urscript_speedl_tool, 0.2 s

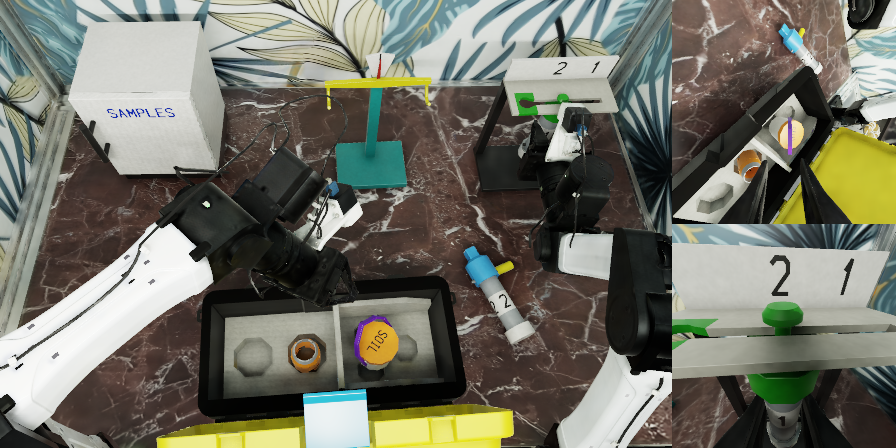R 353 704 539, 4 10 99, 100 -1 -4, 32. L 6 641 228, 57 82 -7, 70 -53 -48, 33. Camera 843, 0 89 45, 100 0 0

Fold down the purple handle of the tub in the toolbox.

speedl(in_tool([0.003, 0.062, 0.007, -0.10, 0.01, 0.01]), a=5) # right
rq_move(213) # right
speedl(in_tool([0.041, -0.001, -0.054, 0.02, -0.07, 0.01]), a=5) # left
rq_move(164) # left
